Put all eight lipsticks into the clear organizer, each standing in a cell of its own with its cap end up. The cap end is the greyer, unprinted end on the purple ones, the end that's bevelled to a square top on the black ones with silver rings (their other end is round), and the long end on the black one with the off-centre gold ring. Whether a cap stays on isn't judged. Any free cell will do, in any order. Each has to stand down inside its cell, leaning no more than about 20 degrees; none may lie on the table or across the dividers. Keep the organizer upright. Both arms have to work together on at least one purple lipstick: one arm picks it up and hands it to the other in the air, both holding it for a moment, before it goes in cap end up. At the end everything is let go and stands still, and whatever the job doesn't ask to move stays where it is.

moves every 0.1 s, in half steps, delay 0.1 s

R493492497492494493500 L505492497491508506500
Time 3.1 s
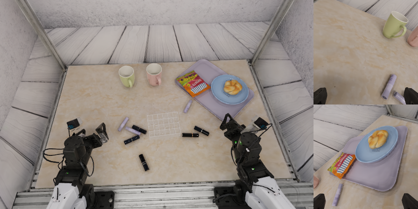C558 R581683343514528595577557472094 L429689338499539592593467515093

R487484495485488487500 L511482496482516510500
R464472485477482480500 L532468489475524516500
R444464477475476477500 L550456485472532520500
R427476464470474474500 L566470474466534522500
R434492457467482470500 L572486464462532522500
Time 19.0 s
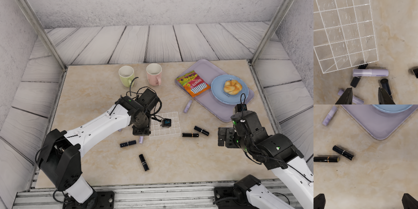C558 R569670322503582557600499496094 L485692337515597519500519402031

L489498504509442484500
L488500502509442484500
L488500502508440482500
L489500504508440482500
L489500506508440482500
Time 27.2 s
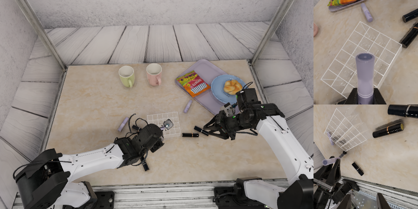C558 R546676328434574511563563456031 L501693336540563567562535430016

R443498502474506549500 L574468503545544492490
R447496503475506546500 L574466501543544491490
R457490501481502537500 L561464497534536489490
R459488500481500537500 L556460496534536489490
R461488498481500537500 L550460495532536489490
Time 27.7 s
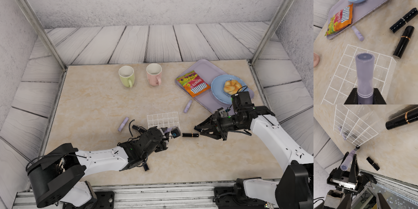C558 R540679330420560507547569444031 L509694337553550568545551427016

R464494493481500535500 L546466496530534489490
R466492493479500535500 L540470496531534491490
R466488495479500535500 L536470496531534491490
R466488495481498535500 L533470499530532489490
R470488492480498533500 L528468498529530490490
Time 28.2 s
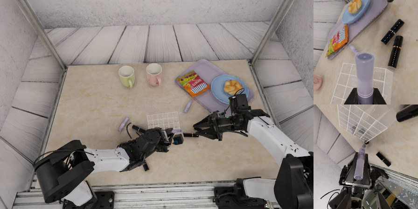C558 R536680331413548506534569436031 L514694336566542563530562428016

R472488492482498532500 L526466497527528490490
R478486492487496525500 L522464495522522489490
R482486492490496521500 L518466498516516488490
R484484493493494516500 L516472497510510490490
R486486491493494514500 L512476498506508491490
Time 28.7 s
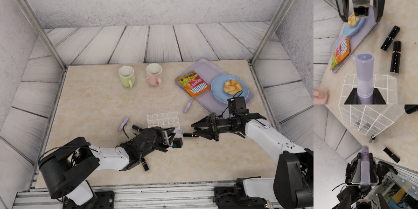C558 R534680331408539506525569432031 L516692336573535559522569431016

R487488488492494512500 L512480498504506491490
R487490486492494510500 L510480498504506491490
R489492488493494508500 L508484500505504493490
R494496493495496505500 L506488501503502495490
R497498497 L502496500
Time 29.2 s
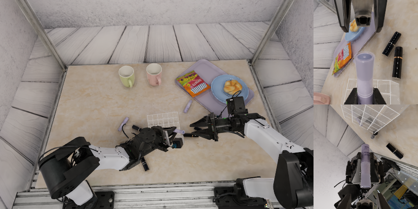C558 R532679330407535503524568431031 L518690336576531557523570432016

hold
hold
hold
hold
hold
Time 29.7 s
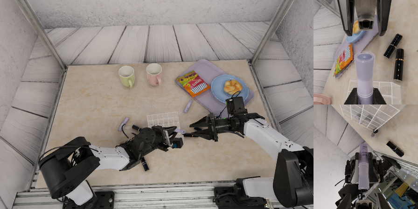C558 R532679330406534502523567430031 L518689336576530557523570433016

hold
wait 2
R496498501502502500509
R494496499503502497509
R480500500503502497505
R471508500
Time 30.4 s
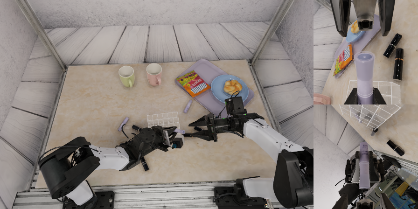C558 R531678329406534501523567430039 L518689335576530557523570433016

R478512503
R482514510503506497500
R483510516505508497500
R483510514505506497500
R484510514505506497500
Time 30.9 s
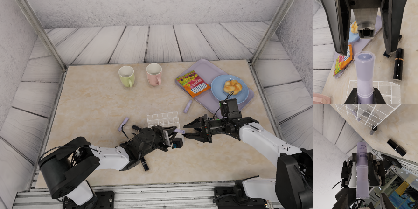C558 R525680328406534499525566429039 L518689335576530557523570433016

R486508513506506499500
R486512511505506497500
R488514511505506497500
R488512513505506497500
R495512513503506497500
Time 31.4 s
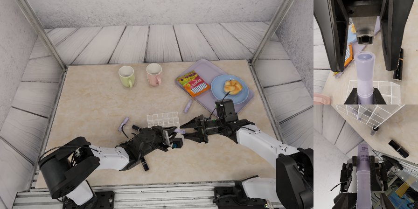C558 R522680328406534500525567430039 L518689335576530557523570433016

R499510513503506497500
R501512512503506497500
R502512510502506498500
R502514508502506498500
R502514508501506496500
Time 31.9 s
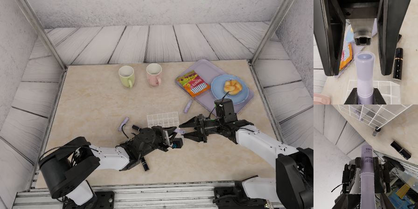C558 R521680329406534501524568430039 L518689335576530557523570432016

R501510506
R501504506
R501502504
hold
hold
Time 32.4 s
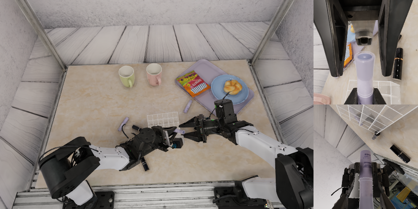C558 R521682330407535503523568430039 L518689335576530557523570432016

hold
R500500498500498500469
R500500498500498500469
R500500498500498500484
R500498500500498502494
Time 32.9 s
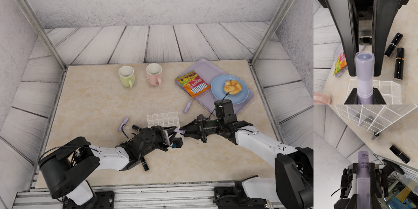C558 R522682330407536503523567430016 L518689336576530558524570433016

R500498500500498502494
R500498500500498502494
hold
hold
R500496500
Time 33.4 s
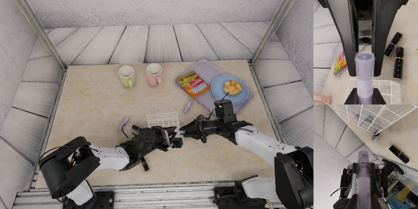C558 R521682330407536503524568430016 L518690336576531558523570432016

R500496500
R500496500
R500496498
R500496498
R500496498
R500496498
R500496498
R500496498
R500496498
R500496498
R498496498
R498496498
L502498500500500500516
L502498500500500498516
L500498502500500500514
R501502506
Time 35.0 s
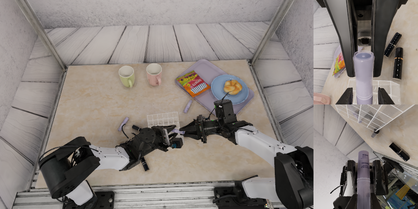C558 R521682329406534501524568430016 L518690336576531557523570432030

R502504508501504496490
R502504508503504495490
R503504505501504496490
R503506505501504496490
R503506503 L485502499
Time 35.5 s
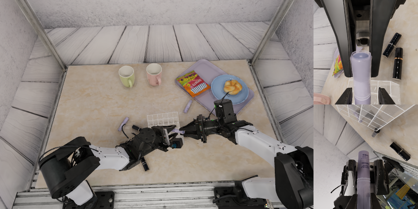C558 R521681329406534501524568430016 L518690335576531557523570432031

R501504504 L471506498
R510490500 L444514496
R519478494 L423510496
R515476495 L444496496505500495500
R513474495497502495490 L458486497498494488500
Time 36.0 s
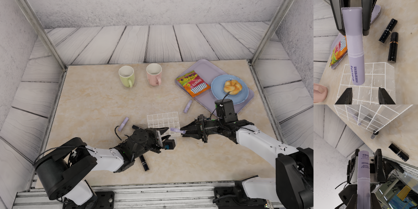C558 R523681330407536503523566429016 L508695335574535558522569431031

R511480494487504488490 L469482498490486484500
R509482506480508482490 L445488499479476480500
R509482514475512477490 L424494506473466479500
R505490523472512475490 L406506512467462480500
R504502528466514473490 L402514513466462483500
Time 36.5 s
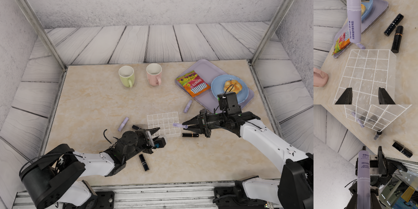C558 R524674333410543505525561425016 L499693335571533562534561429031

R502516520466512476490 L418520509468468486500
R498518521466510476490 L419524505469472488500
R495516524467510478490 L417526503469472488500
R492512528469510480490 L418526501471474488500
R490514531471510480490 L420526499468476486500
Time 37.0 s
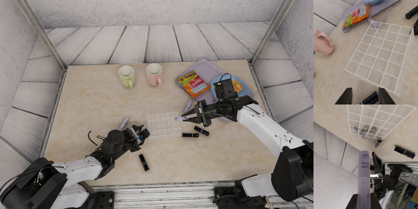C558 R524672341417555505526546415016 L482695338559538571554547430031

R490516531469510478490 L420530497467478487500
R490516529471510480490 L426530497469480488500
R490520531469510478490 L427534493467480487500
R490524529466512476490 L427538493464478485500
R491526524469510478490 L439536491468482486500
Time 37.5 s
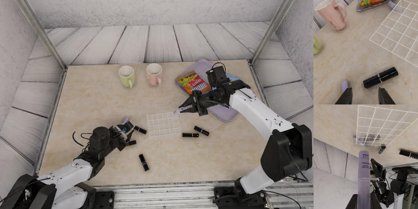C558 R521671350424564503524532409016 L465697341550544575569532435031

R492530520469510478490 L447534489468482486500
R497532513469510478490 L457530491470484486500
R494532511471510480490 L460526492472482485500
R497530503474508483490 L472516496479486488500
R498532498474508483490 L480512500481486488500
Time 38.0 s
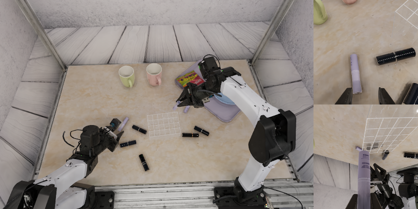C558 R519673357431572499521519404016 L454703341542554573580517442031

R497532497474508485490 L482508504483486489500
R498534498476506485490 L483508508483486489500
R497534497476506485490 L485508505485486489500
R497532497479506486490 L487508505486486491500
R498534492479506486490 L489508506486484491500
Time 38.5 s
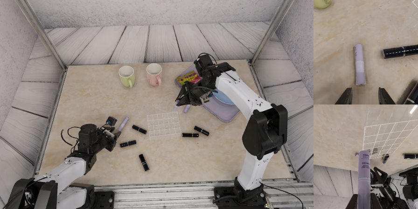C558 R519675360436577495518509402016 L450706341539559571585507447031

R500536490476506485490 L491508508483482489500
R499534488479504486490 L491506508488484492500
R499530488481504490490 L491504506491488496500
R501526485486502493490 L493500504495490497500
R499520486489500494490 L495498505498492498500
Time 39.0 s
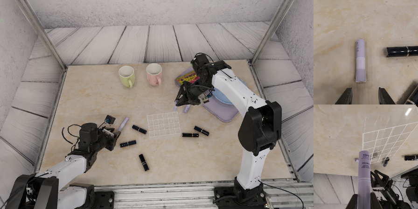C558 R519677360440580493515503401016 L450708341538562569588500452031

R499520486489500494490 L495498505498494500500
R499520486489500494490 L493496506
R498518490491500496490 L495496505
R501512494493500497490 L497498503
R501506496
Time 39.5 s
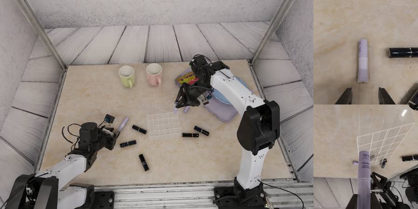C558 R519679359442581490515498401016 L449707342536563569589499454031

hold
hold
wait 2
R502506502 L502502508502500500505
R505512503 L501506514502500500505
R505518503500500498490 L505512522
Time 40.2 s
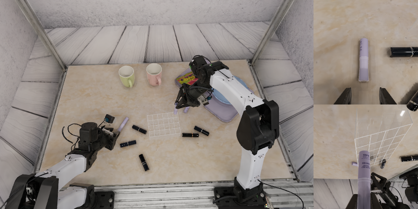C558 R519680359442581489515497401016 L449708342535563569589499455034

R506524501 L507512525
R504526501 L510508529506500499500
R505528503 L511506530508500498500
R502524508504500499490 L513504530508500498500
R502522510 L514504528508500498500
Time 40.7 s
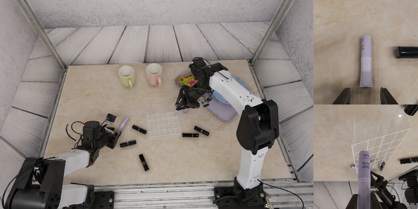C558 R519682358443581488515496401016 L449713345535565567590498456035

R502518512504500501490 L513502524508500498500
R502516510 L513502524508500498500
R502520508 L511502522508502498500
R503522505 L510504520508502498500
R503528505 L510502516508502498500
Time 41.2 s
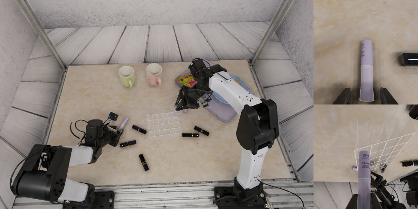C558 R519684359443581489515497401016 L451715348535565568590498456035

R503530503 L511500514506502499500
R503528503 L511498512506502499500
R503526503 L508498510
R503524505 L506500507
R503526505 L505500505
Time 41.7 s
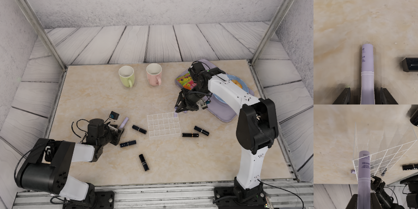C558 R519688359443581489515497401016 L451716350535564569590498456035

R503526505 L507500505
R503520503 L507500505
R503514503 L507500505
R503510503 L505498503
R503508503
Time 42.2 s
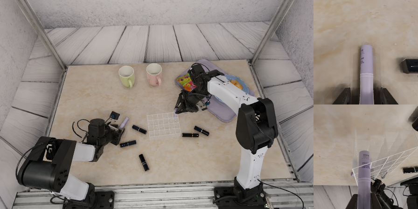C558 R519691359443581489515497401016 L452717350535563569589499455035

R503508503
R503506503
R502504502
hold
hold
